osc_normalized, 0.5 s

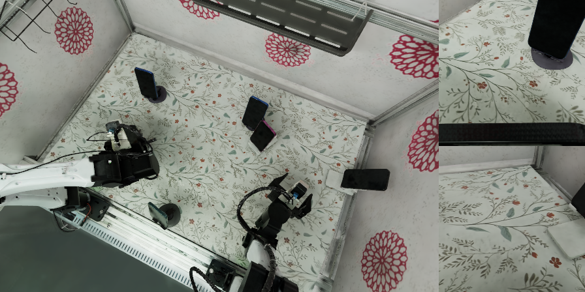R 359 -360 101, 90 -33 -28, -33 -94 5, 93. L 270 220 137, 71 53 -47, 60 -80 0, 71. Camera 161 -170 853, 27 13 -95, 43 -90 0

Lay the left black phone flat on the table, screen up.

[0.000, 0.000, 0.000, 0.000, 0.000, 0.000, -1.00, -0.041, 0.007, 0.305, -0.098, -0.178, 0.012, -0.19]
